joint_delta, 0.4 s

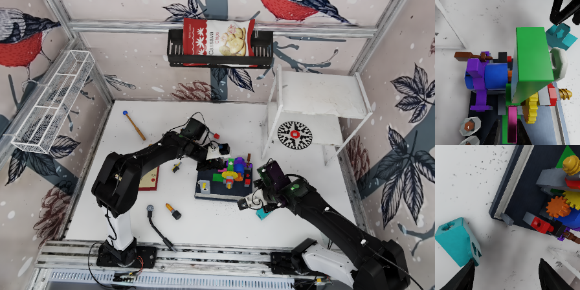R joints 34 64 44 -46 3 -80, 214 -167 107, 34 19 -92, 85 36 39, 65. L joints -30 111 80 -33 42 54, 322 -15 112, -6 -73 -68, -100 7 2, 16. Camera -108 -19 932, 54 2 -84, 4 -100 0

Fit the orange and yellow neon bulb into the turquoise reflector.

R360609573355394244501 L569318331532494405499
